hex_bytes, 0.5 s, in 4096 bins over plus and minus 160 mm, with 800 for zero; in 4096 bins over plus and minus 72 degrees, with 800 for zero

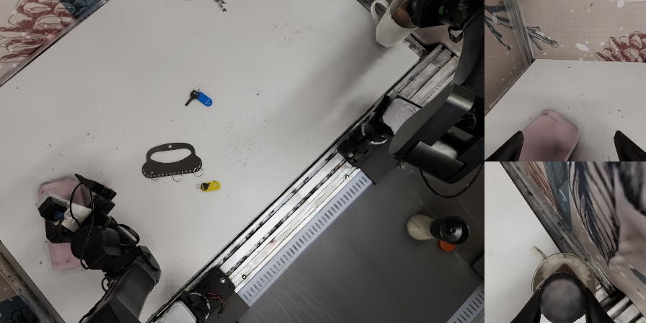R 389 615 446, -12 76 63, 99 3 16, 42. L -375 665 29, -78 22 58, 61 4 79, 93. Camera 770, 0 99 16, 100 0 0

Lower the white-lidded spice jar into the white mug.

7368028DC8047FE7FFAA2800800800800800800000
